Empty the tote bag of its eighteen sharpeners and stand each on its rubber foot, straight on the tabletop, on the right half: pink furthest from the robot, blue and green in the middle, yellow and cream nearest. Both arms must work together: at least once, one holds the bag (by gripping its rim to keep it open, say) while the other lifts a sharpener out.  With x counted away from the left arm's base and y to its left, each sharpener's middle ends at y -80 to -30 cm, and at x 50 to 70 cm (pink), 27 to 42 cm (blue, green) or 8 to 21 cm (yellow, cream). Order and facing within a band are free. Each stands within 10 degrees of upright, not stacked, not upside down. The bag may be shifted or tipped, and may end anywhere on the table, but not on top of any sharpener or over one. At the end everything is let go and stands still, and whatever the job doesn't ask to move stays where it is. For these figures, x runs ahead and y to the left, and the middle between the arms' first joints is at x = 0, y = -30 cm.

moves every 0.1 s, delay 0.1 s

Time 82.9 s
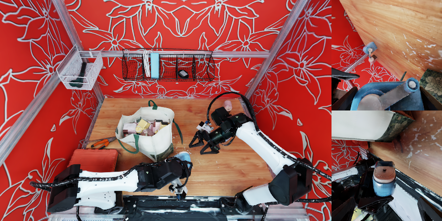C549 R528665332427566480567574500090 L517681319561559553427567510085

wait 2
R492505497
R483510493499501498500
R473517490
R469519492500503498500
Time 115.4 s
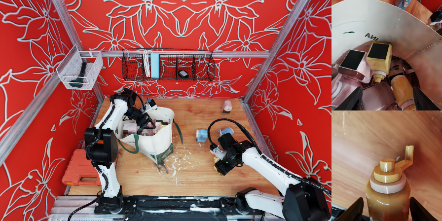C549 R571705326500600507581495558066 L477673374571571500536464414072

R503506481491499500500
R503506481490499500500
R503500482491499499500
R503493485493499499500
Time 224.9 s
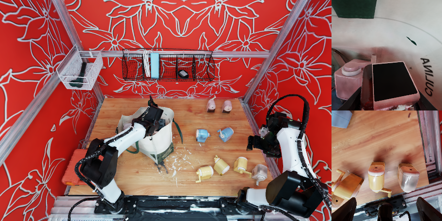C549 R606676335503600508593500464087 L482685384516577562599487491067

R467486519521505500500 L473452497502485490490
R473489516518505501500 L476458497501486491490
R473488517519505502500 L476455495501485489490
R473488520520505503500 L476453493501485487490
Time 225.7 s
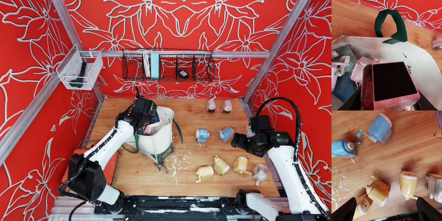C549 R585670340500592539593514467087 L474664380521573565593464510067

R479486520521505506500 L483460491499485485490
R477484524523506507500 L485459491498485483490
R472483525526505509500 L488458492496484479490
R469479526528505511500 L491456492496484477490
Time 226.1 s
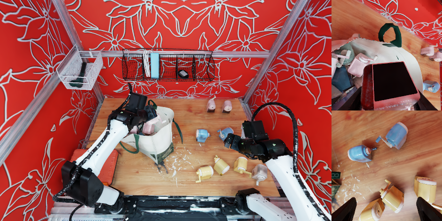C549 R576669342494584553593525472087 L472655378525571566584451521067

R470475529529506512500 L498460494494485476490
R470473529530507514500 L503465496493486476490
R470470529530507515500 L509471500491488476490
R470467528530508517500 L514479505488490476490
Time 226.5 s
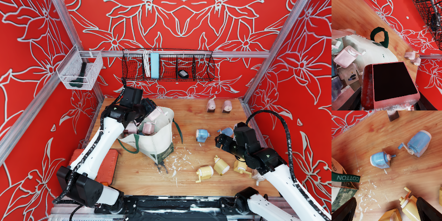C549 R565668345485570569590539480087 L474643376535567566568433532067

R470463528530508518500 L521489509486492476490
R470461526530508519500 L526494511484494476490
R470458523530508520500 L531497510483496477490
R470455520530508521500 L536496511484498477490
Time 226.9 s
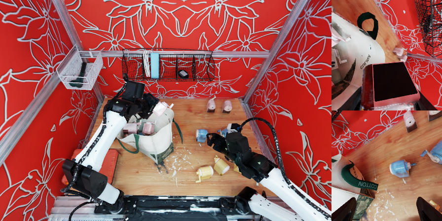C549 R554664349477552582584553490087 L482641379547566559549425544067

R470451516530509522500 L540497508484500478490
R470451513530509523500 L542499506483501478490
R470449509529510523500 L542498505484503479490
R470450505528511523500 L542497504485504479490
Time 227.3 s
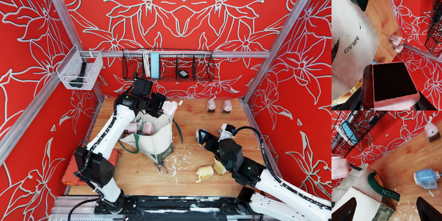C549 R541657350471527592575566504087 L496644381561565545535426558067

R482454504522510520500 L529493503490503484490
R486457501520511519500 L529492500489504485490
R489458499518511518500 L529491498489505485490
R491467499515509514500 L524491499492504487490
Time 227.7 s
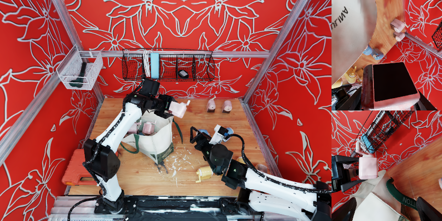C549 R531650350472508596567573514087 L507646380573560532528431567067

R498475499510507510500 L522493495491505488490
R508478501508507509500 L518493494492504490490
R509483501505506507500 L516495494492504491490
R507488502504505505500 L515496495493504492490
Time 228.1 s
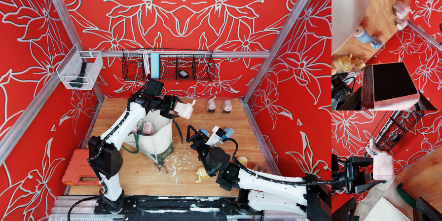C549 R528646350475498597562576518087 L514646377581555522525434571067

R506492502503504503500 L509497498494503494490
R505492501503503503500 L506498499495502495490
R504495501502502502500 L505498499495502496490
R502498501 L506498499495502496490
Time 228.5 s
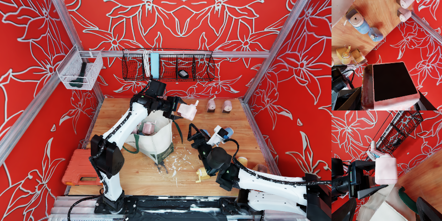C549 R529643350478495597560578518087 L518645374585551516524437574067

L506499498495502496490
L506499498495502496490
L504498499496502496490
L502499501497501497490
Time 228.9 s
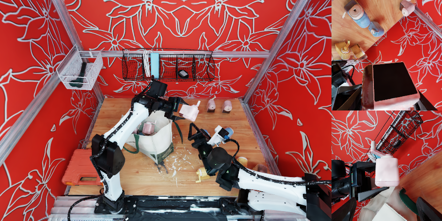C549 R529643350479494597560578518087 L520645372587548511524439575067

L500501502497500499490
L499503503
L499503504
L499503504
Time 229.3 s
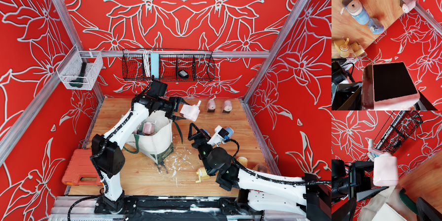C549 R529643350479494597560578518087 L521644372588547510524439575067

L499502503
L498499503
L498496501
L498496501
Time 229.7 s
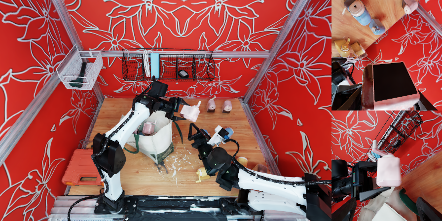C549 R529643350479494597560578518087 L521646372588547509524441577067

L499497500
hold
hold
hold
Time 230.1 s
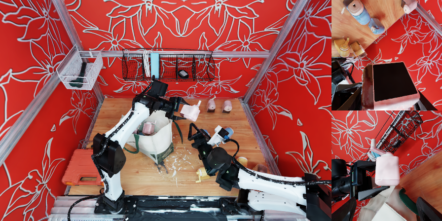C549 R529643350479494597560578518087 L521645372588547509524440577067

hold
hold
R497500509498499499500
R494501517497498498500
R489500528497497498500
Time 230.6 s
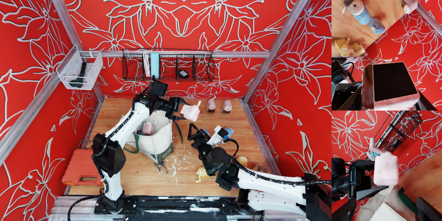C549 R529645351479496598562577517087 L521645372588547509524441577067

R485493535498496500500
R484489535499495502500
R484487532501495504500
R486486524502495505500
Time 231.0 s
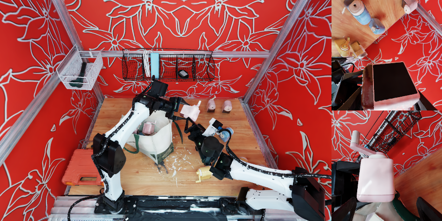C549 R527647362480502598566574512087 L521645372588547509524441577067

R487485519502495505500
R491483511503496505500
R494482506503497506500
R496483502503498506460
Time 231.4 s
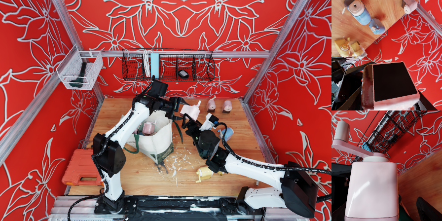C549 R525648368477503597566574513087 L521645372588547509524441577067

R496483502503498506460
R500487503502500504460
R504491504501502503460 L499498501
R503491504501502503460 L499498501
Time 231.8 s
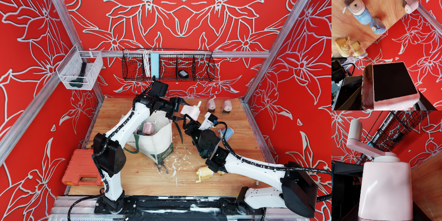C549 R522646367473501596564575517055 L521645372588548508525441577067

R504491504502502503460 L499498501
R504492503502502503490 L499498501501500499520
R504492503502502503490 L500499500501500499520
R504492502502502503490 L500499500501500500518
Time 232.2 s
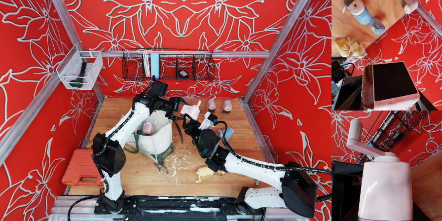C549 R523646368474501597564575516055 L521645372588547508524441577076

R498492498
R494492496502497501490 L499502498
R494493496502497501490 L499502498
R495494497502498501490 L491498497
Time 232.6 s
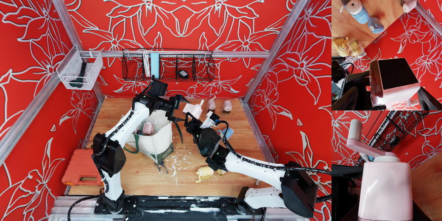C549 R525645369478501597563576514055 L521644373588546509524440576085

R496495497 L482493496
R497497498 L471488495
R498498498 L463484493
R506502508499501495490 L468487490500498506487
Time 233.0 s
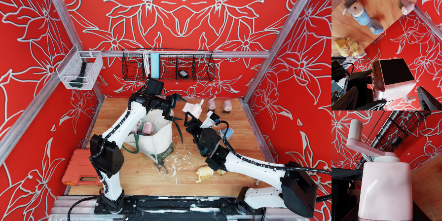C549 R524644369477499597562577515055 L516642373588547511522440577085

R514506517498504490490 L474493487500496511487
R521512527496505485490 L480502490501494516492
R526520534493507481490 L480509495501492518500
R521526531491505480490 L482514499501492518500
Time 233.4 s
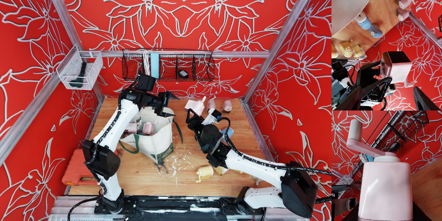C549 R529642374482500598567573513055 L507636372584552517522439576073

R518531529489503480490 L480516501501491518500
R518533529487502481490 L478515503502491518500
R519534530487502482490 L477513504503491518500
R519538531485501483490 L475512505504491518500
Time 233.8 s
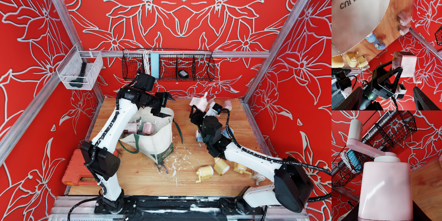C549 R536648384489509599578562503055 L502639374573563525524441577073

R516541530483500485490 L473512505503490518500
R515543530482500486490 L472513506503490518500
R510534520485499490490 L478510504502493514500
R509537518484498492490 L478511504501493515500
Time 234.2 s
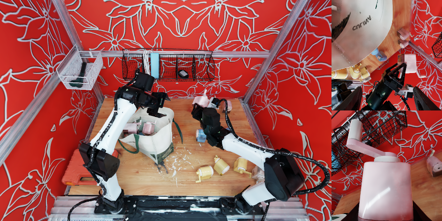C549 R541656395493523597585552494055 L495641376561571534526441577073

R508539520483498493490 L476513503500493516500
R509544527481499493490 L472515504500491517500
R508538518484499494490 L478516503499493514500
R506541516483498494490 L476518503498493515500
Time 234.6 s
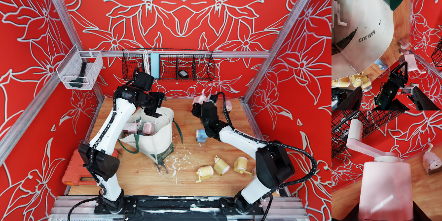C549 R543664403494535593588546488055 L490642377551576539527442577073

R504542516482498495490 L474520503497492516500
R504545524480498495490 L471523503497491518500
R505550525479498494490 L470526503495490520500
R504553523477497493490 L469529502494490520500
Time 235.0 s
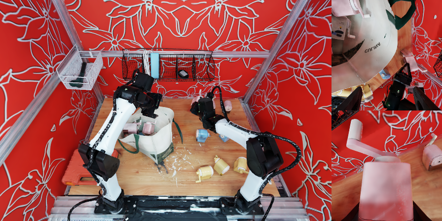C549 R542673411494548588590541484055 L485645378540581543527445579073

R503552521478496492490 L470531501493490521500
R503549523478494490490 L471537501491490522500
R505547523478492488490 L471543499488489523500
R507541518481493488490 L475543498488490521500
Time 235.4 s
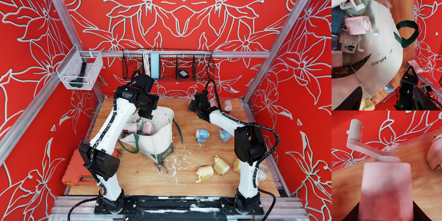C549 R541683422493562579593532483055 L478649379523587544528451582073

R511537515482491486490 L475548494486490522500
R514535514483489483490 L476552489484489524500
R517528516485487481490 L479559484482489526500
R521526513486487480490 L480562481480489527500
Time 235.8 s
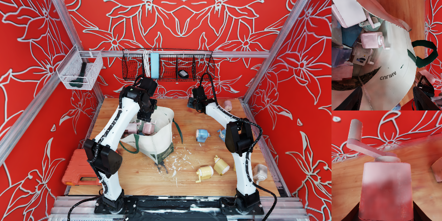C549 R541689432494569572597520489055 L472658378506592538528462588073

R521531504487489482490 L481561477480489527500
R519535498488491485490 L482557475481490526500
R514541493489494490490 L483554472482491526500
R511542492491497493490 L485551470482492526500
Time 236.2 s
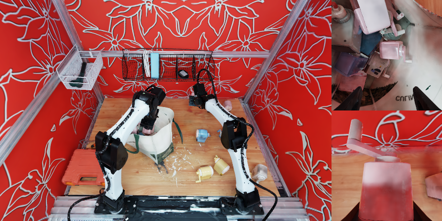C549 R545692437497573568600505499055 L470673374485596524526481595073

R509534493493499496490 L486544471484493524500
R509528493494500498490 L485539472485494522500
R508522495495501498490 L484526478489496518500
R508520495495501499490 L485517483491497514500
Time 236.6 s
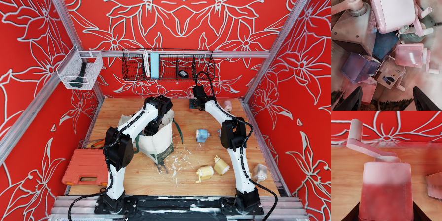C549 R545696436498575566600501502055 L471684368471595512522494597073

R508520495495501499490 L485511487493498512500
R508520495495501499490 L486511487493499511500
R507522495495501499490 L487511487492500511500
R505522496496501499490 L487511487492500511500
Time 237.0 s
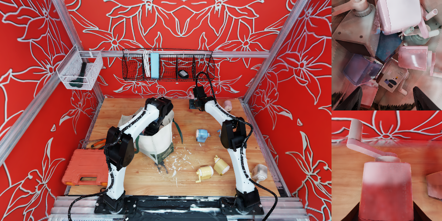C549 R546698436498576565600501501055 L470685368468594511520495598073

R502521497497501499490 L489510489493500509500
R500519499 L492506491495500506500
R500514500 L495502495497500503500
R500511500 L498499498
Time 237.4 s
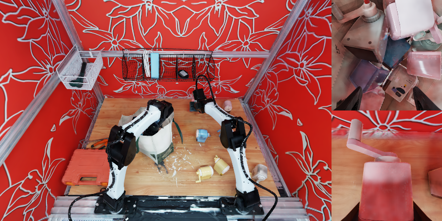C549 R547704435499578562600500501055 L467687365461592506520502598073

R500507500500500500521
R500504500500500500521
R500503499500500500519
R501506496 L502500501
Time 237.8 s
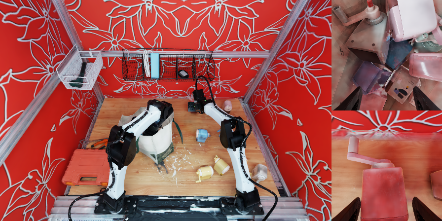C549 R547705436499577564600501501074 L466687364460592505520504598073

R502508494497500499500 L502500501
R501506494497500499500 L501500501
R501499494 L501500501
R501494492 L501500501
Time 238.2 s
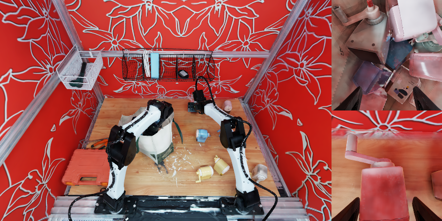C549 R547706436499577564600500501075 L466687364460592505520504598073

R501484487
R501472484 L502500501
R500460484 L501500501
R498451487
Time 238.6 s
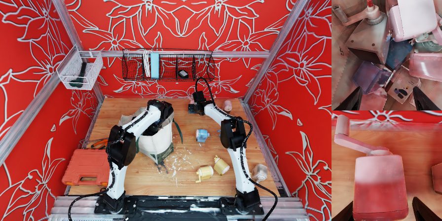C549 R548707433500580560600499501075 L466687364460592505520504598073

R498454489503501501500
R499464489
R500475490
R500478490
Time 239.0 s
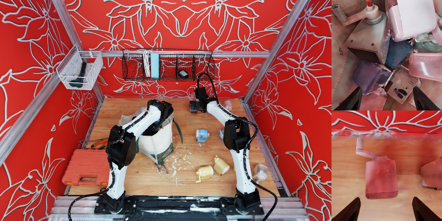C549 R548697431500578562600500501075 L466687364460592505520504598073

R499476491
R498472492
R498471492
R498470492
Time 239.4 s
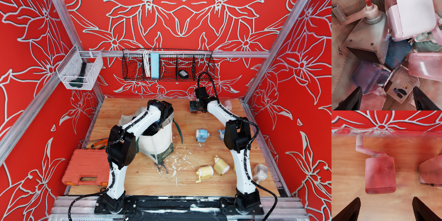C549 R549696430500579561600499501075 L467687364460592505520503598073

R497471493
R497474494
R496476495503501501500
R497478496503501501500
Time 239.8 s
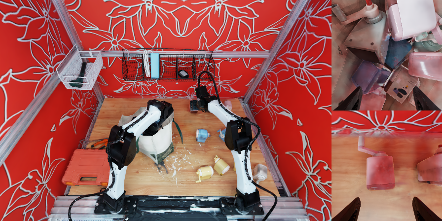C549 R549694429500580560600499501075 L467687364461592505520503598073

R497478496503501501500
R497479496503501501500
R497479496
R497481497
R499489498
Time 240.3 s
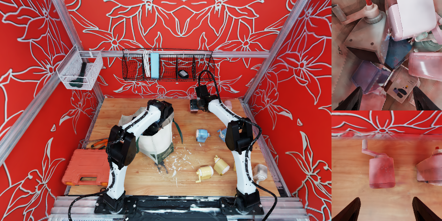C549 R548690428499578562600500501075 L467687364461592505520503598073

hold
R501504500
R501504500
R501504501
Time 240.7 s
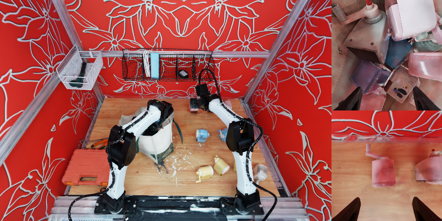C549 R548688428500578563600500500075 L467687364461592505520503598073

R500503501
R500503501
R500503501
R500503501
R500503501
R500503501
R500503501
R500503501
R500503501
R500503501
R500503501
R500503501
R500503501
R500503501 L496501500499497499500
R500502501 L492503501498493498500
L490506498496493499500
L486509496495493500500
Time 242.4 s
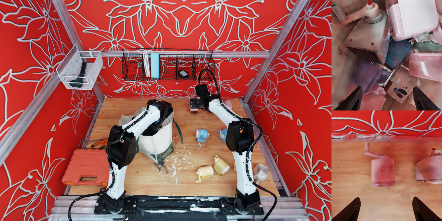C549 R548689427500578562600500500075 L466688365462592504519504598073

L485513492493495502500
L484517488491497504500
L482519486491498505500
L482520487491499505500
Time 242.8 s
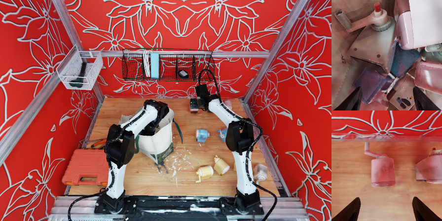C549 R548689427500578562600500500075 L462691363460592497514509599073

L485516491493499504500
L487513497496500502500
L489512500
L489513499
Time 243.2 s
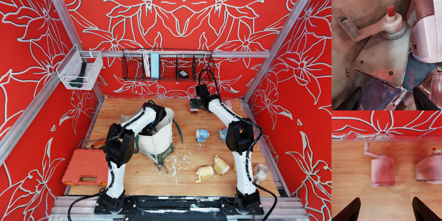C549 R548689427500578562600500500075 L457695360458590491512516598073

L490510500
L493506501
L492504500
L491503500
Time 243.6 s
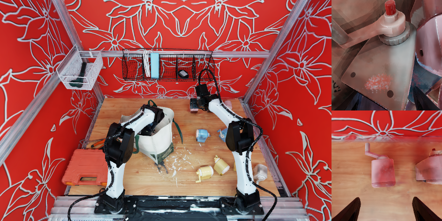C549 R548689428500578563600500500075 L455699359458590490512517598072

L490504499
L490502499
L492500499
L492498499
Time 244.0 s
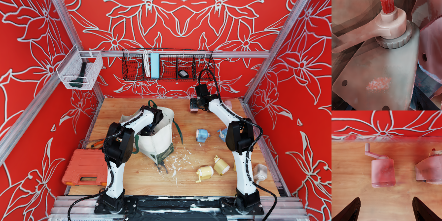C549 R548689428500578563600500500075 L454701360458590490513517598072

L493498499
L493498499
L493498499
L493498499
L493498499
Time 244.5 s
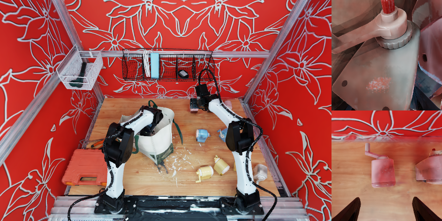C549 R548689428500578563600500500075 L454701360458590490513516598072

L494498499
L497498499
L498497499
L499497499
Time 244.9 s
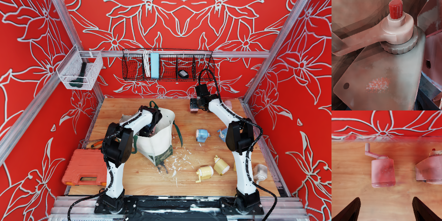C549 R548689428500578563600500500075 L453701360458590490512517598072

L499498499
L499498499
L499498499
L499498499
L499498499
L499498499
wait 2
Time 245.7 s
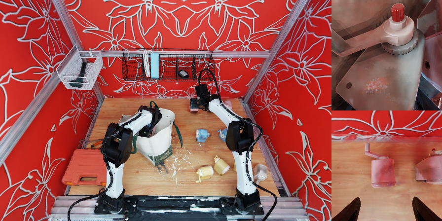C549 R548689428500578563600500500075 L452701360457590491512516598072

hold
hold
L501500499499500500460
L501500499499500500460
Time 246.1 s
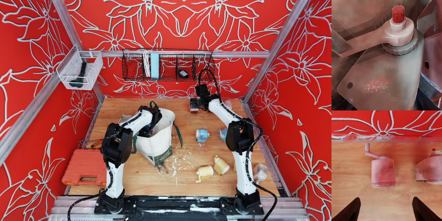C549 R548689428500578563600500500075 L452700359457590490512517598068

L502501502501500499460
L502501503501499499460
L502501502501499499460
L502501503
